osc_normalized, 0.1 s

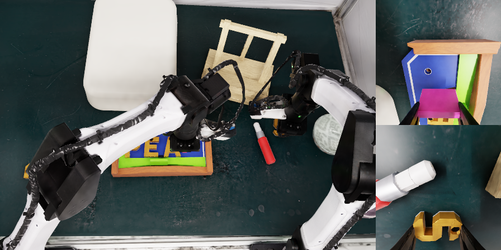R 344 -327 19, 0 0 -100, 98 -18 0, 53. L 280 -48 77, 4 -5 -100, -100 1 -4, 47. Camera -5 5 860, 38 -7 -92, -3 -100 7

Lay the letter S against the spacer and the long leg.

[0.000, 0.000, 0.000, 0.000, 0.000, 0.000, 0.75, 0.001, -0.003, 0.000, 0.000, 0.000, 0.000, 0.95]
